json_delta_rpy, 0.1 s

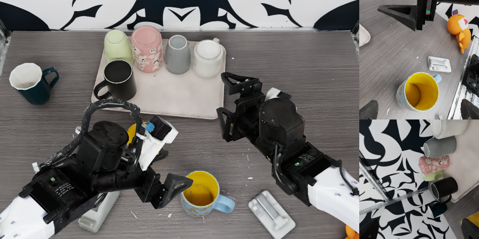R 374 -84 233, 83 46 -32, -36 0 -93, 93. L 217 25 211, 26 -79 -55, -78 -51 36, 93. Camera 1 19 860, 45 -1 -89, -1 -100 0

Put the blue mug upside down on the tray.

{"right": {"grip": 1.00}, "left": {"position": {"x": -4.3, "y": -0.5, "z": -4.5}, "rotation": {"roll": 1.7, "pitch": -1.3, "yaw": 0.3}, "grip": 1.00}}
